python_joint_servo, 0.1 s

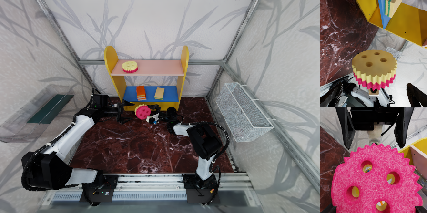R joints 29 109 56 59 -43 -54, 379 36 226, 31 95 7, 50 -22 84, 80. L joints -7 84 71 -31 53 -75, 350 123 268, 32 -85 -42, 50 -22 84, 95. Camera -50 -59 799, 64 0 -77, 0 -100 0
right.servo_j([0.509, 1.911, 0.970, 1.033, -0.748, -0.941])
right.gripper.move(0.080)
left.servo_j([-0.125, 1.459, 1.239, -0.545, 0.933, -1.311])
left.gripper.move(0.095)

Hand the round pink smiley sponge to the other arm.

right.gripper.move(0.064)
left.servo_j([-0.140, 1.462, 1.231, -0.501, 0.911, -1.344])
left.gripper.move(0.096)
